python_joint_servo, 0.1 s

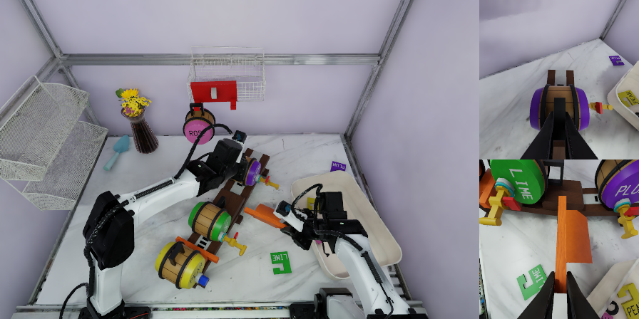R joints 0 57 35 -39 -35 -54, 228 -203 118, 38 58 -72, 87 -48 8, 14. L joints -44 115 96 -20 -14 -11, 435 -63 192, 71 -36 -60, -45 -89 0, 14. Camera -126 -55 884, 64 -1 -77, -2 -100 0
right.servo_j([0.002, 1.001, 0.616, -0.683, -0.616, -0.940])
right.gripper.move(0.014)
left.servo_j([-0.767, 2.006, 1.681, -0.347, -0.250, -0.187])
left.gripper.move(0.014)

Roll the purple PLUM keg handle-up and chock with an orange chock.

right.servo_j([0.003, 0.999, 0.627, -0.682, -0.622, -0.937])
right.gripper.move(0.000)
left.servo_j([-0.752, 2.090, 1.814, -0.354, -0.220, -0.156])
left.gripper.move(0.013)
